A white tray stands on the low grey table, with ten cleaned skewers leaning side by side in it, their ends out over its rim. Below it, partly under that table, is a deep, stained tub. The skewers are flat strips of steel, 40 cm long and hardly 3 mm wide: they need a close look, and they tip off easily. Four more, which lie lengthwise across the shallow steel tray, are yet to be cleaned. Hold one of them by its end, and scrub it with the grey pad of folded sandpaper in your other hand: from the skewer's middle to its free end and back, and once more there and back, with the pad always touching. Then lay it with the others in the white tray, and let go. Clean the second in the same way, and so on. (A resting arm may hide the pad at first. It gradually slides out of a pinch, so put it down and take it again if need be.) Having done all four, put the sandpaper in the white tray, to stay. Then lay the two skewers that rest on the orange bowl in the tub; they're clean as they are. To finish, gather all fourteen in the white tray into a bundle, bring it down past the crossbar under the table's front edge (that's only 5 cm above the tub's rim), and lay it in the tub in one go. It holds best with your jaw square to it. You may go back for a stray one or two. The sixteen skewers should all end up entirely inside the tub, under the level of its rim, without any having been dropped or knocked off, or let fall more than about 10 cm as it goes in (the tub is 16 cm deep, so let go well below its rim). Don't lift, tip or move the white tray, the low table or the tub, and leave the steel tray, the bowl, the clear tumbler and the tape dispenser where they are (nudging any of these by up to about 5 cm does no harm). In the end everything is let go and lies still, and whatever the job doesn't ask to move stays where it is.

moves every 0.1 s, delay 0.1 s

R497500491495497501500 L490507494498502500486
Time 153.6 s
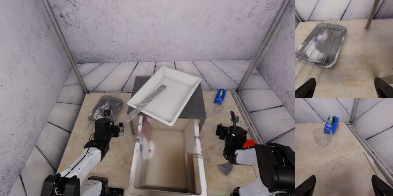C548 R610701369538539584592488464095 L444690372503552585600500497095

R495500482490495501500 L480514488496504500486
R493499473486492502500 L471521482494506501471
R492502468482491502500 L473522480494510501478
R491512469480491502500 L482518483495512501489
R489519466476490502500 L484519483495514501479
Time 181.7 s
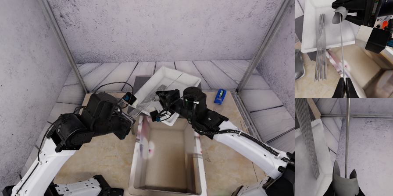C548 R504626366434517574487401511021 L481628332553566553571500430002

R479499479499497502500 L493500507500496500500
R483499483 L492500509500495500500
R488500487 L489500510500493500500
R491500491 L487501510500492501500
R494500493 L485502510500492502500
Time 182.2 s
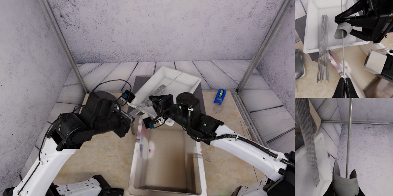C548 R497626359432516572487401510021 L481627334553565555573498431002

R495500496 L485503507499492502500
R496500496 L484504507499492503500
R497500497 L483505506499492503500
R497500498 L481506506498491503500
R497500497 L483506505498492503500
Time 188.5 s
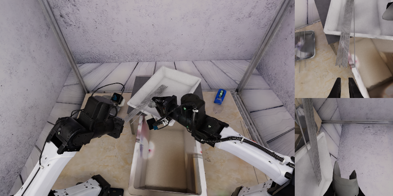C548 R500626358432516571488401511021 L467635337532571562590498456012

L459497505501482502500
L458498505501482502500
L458499504501482502500
L461500504501485502500
L463505504500487502506
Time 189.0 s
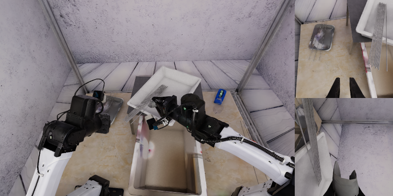C548 R500626358432516571488401511021 L450635341513570570599498484015

L464510506500488501506
L462510508501488501500
L467515512503493501500
L471519515504497501500
L474522516504499501500
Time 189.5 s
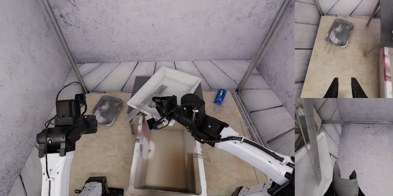C548 R500626358432516571488401511021 L432641342496572570600498508020

L484511515505502502500
L490514516506506502500
L492520516507509502500
L489531516506509502500
L492520514506509502500
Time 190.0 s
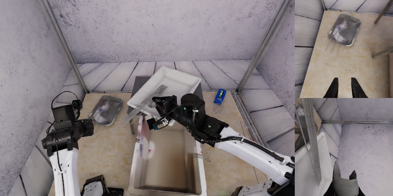C548 R500626358432516571488401511021 L425654346495573568599497510020

L495516516507510503500
L494517518508511503500
L492529518507511502500
L494521515506510502500
L494519518507511503500
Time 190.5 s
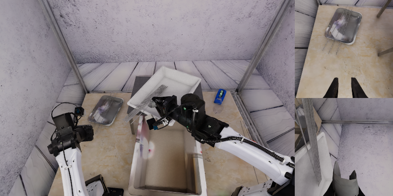C548 R500626358432516571488401511021 L422668349501572569600496503020

L493520521508511503500
L491529521507511503500
L493521517506509502500
L492518519507510503500
L491519521508510503500
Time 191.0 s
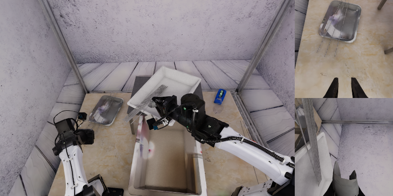C548 R500626358432516571488401511021 L419682354508572569600495494020

L489528523507510503500
L492522518506509502500
L491519520508509503500
L489517522509509504500
L490523521508509503500
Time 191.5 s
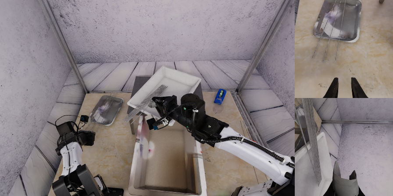C548 R500626358432516571488401511021 L416694359513570570599495486020

L491521519507508502500
L493508514507507503500
L493503514508506503500
L494504512507506502500
L495509510505505501500
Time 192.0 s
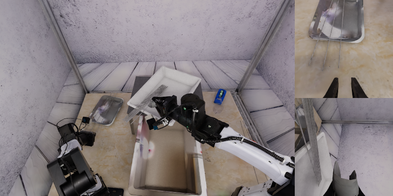C548 R500626358432516571488401511021 L414703364517568571598497480020

L497510507503505501500
L497507506504504501500
L497505506504504501500
L498506505503504500500
L498506505503504500500
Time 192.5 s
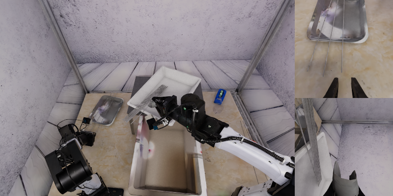C548 R500626358432516571488401511021 L412707366518567572597498477020

L498506504503504500500
L498503503503503500500
L499501502503503500500
L500499501502503499500
hold
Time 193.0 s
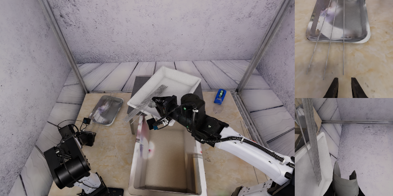C548 R500626358432516571488401511021 L412709368519567572597499476020

hold
hold
hold
hold
hold
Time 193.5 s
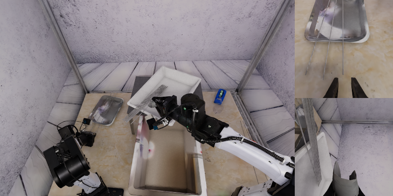C548 R500626358432516571488401511021 L412709367521566572597498474020

hold
hold
hold
L500505506
L501511511
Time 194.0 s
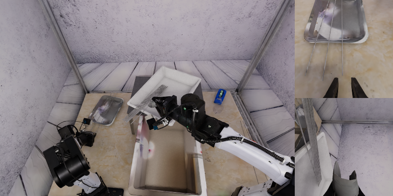C548 R500626358432516571488401511021 L412709368522565572596497473020

L501515514
L500511516
L498506517503498503500
L496501514503497504500
L495501513503497504500
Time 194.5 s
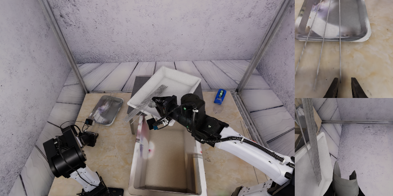C548 R500626358432516571488401511021 L413715370525566571596495472020

L496502511502497503500
L496504511501497502500
L497505511501497502500
L497504512501497503500
L497503510501497503500
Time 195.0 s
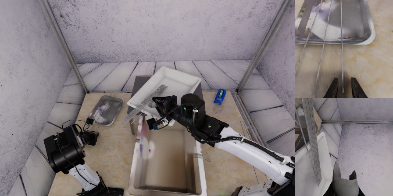C548 R500626358432516571488401511021 L413717373524566571596495472020

L496500508501497503500
L495499506501497503500
L496498505501497503500
L497499504501497502500
L497499504501497502500
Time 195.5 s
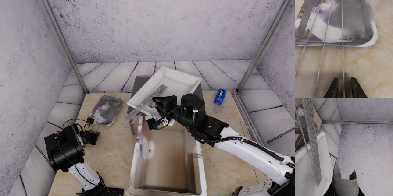C548 R500626358432516571488401511021 L413717374523565572596496473020

L498500503
hold
hold
L500502498
L501503497
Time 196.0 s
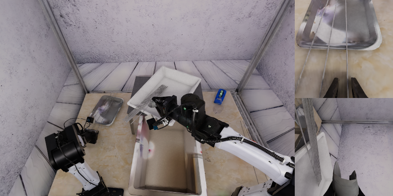C548 R500626358432516571488401511021 L412717376520565574597499475020

L502503497
L502503497
L502502497
L501501498
hold
hold
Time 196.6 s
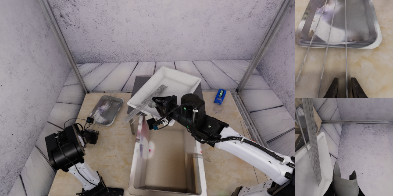C548 R500626358432516571488401511021 L412717375520565573597498475020

hold
L500500499499501500495
L500500499499501500495
L501500500499500500494
L501500500500501500494
L499499501500500500495
L500499501500500500495
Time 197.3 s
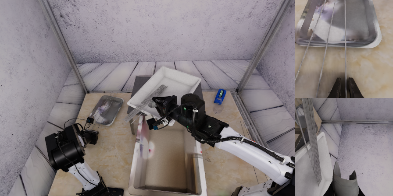C548 R500626358432516571488401511021 L413717375520566573597498475011

L500499501500500500495
L499499501501500500495
L499498501
L499498501
L500498502
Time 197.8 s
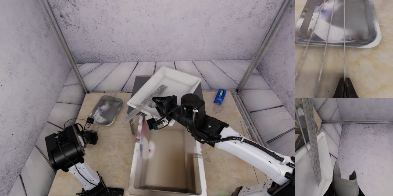C548 R500626358432516571488401511021 L413718375520566572597497475001

L500498502
L499484500501501500507
L498469498
L499469498
L501463496501500500500
L504464491
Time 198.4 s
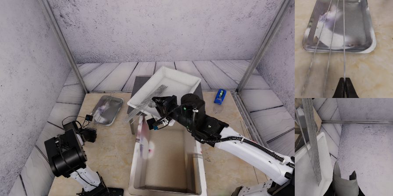C548 R500626358432516571488401511021 L412710375520565574597499474002

L505465489
L506459489499497499500
L509460487498496498500
L511460485497495498500
L511459485497493498500
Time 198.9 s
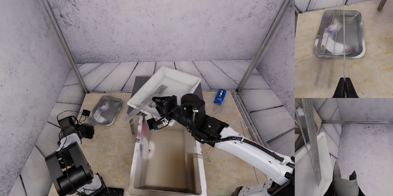C548 R500626358432516571488401511021 L414694373518563575597501476002

L512460486497493498500
L512461484496492497500
L507475488496493497500
R493500499 L507475488496493498500
R486499499 L508473487496492498500
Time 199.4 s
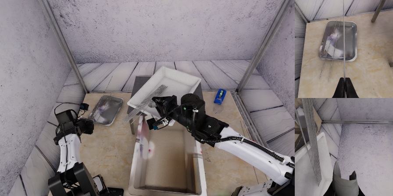C548 R500626358432516571488401511021 L418678369515563576598500480002

R481499500 L510462486497492499500
R483502501 L506467489499493499500
R489507502 L506468488498492499500
R495507503 L507471486496492498500
R497505503 L509463485497491499500
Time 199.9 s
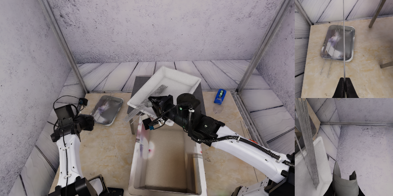C548 R496624357431515571489401510021 L422666366512564576599499485002

R496505502 L505470488499492500500
R496505502 L505470486499492500500
R496504502 L506471485497492499500
R497503501 L508462485498492499500
L505471488499493499500
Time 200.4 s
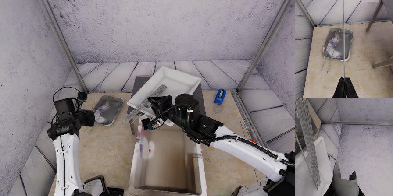C548 R496626358432516571488401511021 L426652363508564576599499490002

L507475486498493499500
L511477484497494499500
L517467483498496500500
L509474487499495500500
L513482486498498500500
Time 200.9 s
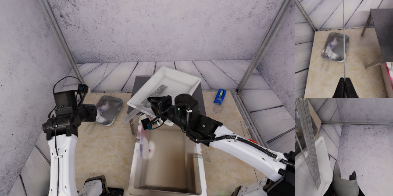C548 R496626358432516571488401511021 L433638359508562578600499490002

L518488485496500500500
L528483483496504500500
L518485487
L518491487498503500500
L523497486497505501500
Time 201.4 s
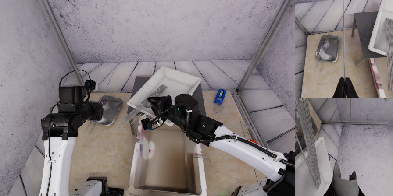C548 R496626358432516571488401511021 L444631355515564576598499482002

L531495486498509501500
L534493485499511500500
L532493485500511500500
L528495486500509501500
L526496485500509501500
